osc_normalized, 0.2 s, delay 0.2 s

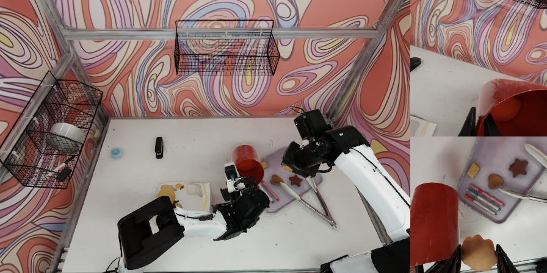R 301 -198 237, 31 16 -94, -50 -81 -30, 40. L 317 -23 190, 99 11 -11, 14 -95 26, 11. Camera -109 71 890, 64 0 -77, -1 -100 -1

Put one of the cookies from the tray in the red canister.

[-0.032, 0.151, 0.029, 0.038, 0.003, -0.032, 0.36, 0.001, 0.003, -0.004, -0.003, -0.001, 0.002, 0.99]
